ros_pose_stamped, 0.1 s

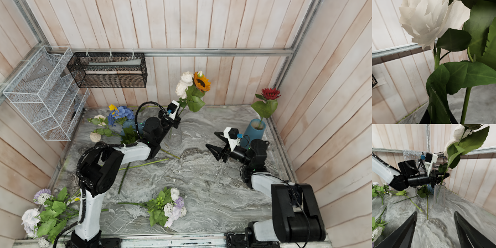R 345 -168 226, 58 82 -1, 82 -58 -1, 70. L 521 -28 249, 83 -53 17, -48 -84 -27, 2. Camera -117 -42 901, 63 -2 -77, -3 -100 0
right_pose: {position: {x: 0.3452, y: -0.1679, z: 0.2260}, orientation: {x: -0.632, y: -0.322, z: -0.624, w: 0.328}}
right_gripper: {position: 0.0703}
left_pose: {position: {x: 0.5207, y: -0.0280, z: 0.2490}, orientation: {x: 0.589, y: -0.263, z: 0.756, w: 0.109}}
left_gripper: {position: 0.0022}

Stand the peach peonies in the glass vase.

right_pose: {position: {x: 0.3452, y: -0.1679, z: 0.2261}, orientation: {x: -0.632, y: -0.322, z: -0.624, w: 0.328}}
right_gripper: {position: 0.0705}
left_pose: {position: {x: 0.5213, y: -0.0267, z: 0.2508}, orientation: {x: 0.588, y: -0.259, z: 0.758, w: 0.107}}
left_gripper: {position: 0.0000}
